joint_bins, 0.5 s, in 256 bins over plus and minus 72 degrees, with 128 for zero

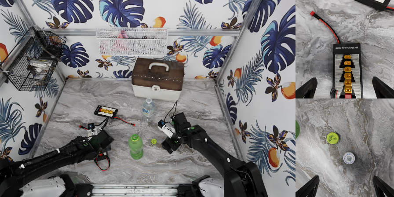R joints 23 71 43 -40 -9 -24, 236 -175 78, 27 29 -92, 75 -67 1, 91. L joints -47 68 36 -43 -31 -58, 215 204 73, 53 19 -83, 28 -96 -4, 92. Camera -122 -60 885, 62 0 -78, 0 -100 0

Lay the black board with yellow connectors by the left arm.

128 128 128 128 128 128 254 128 128 128 128 128 128 255
